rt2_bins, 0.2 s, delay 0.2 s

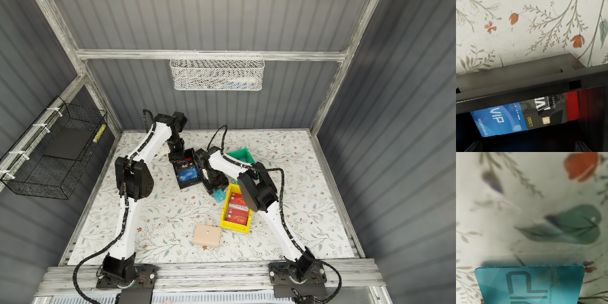R 338 -11 14, -9 -7 -99, 51 -86 1, 53. L 466 165 107, 6 1 -100, 99 15 6, 65. Camera -131 -49 871, 64 -2 -77, -2 -100 0

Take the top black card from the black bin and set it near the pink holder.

0 128 128 128 128 128 128 118 124 128 129 130 128 103 94
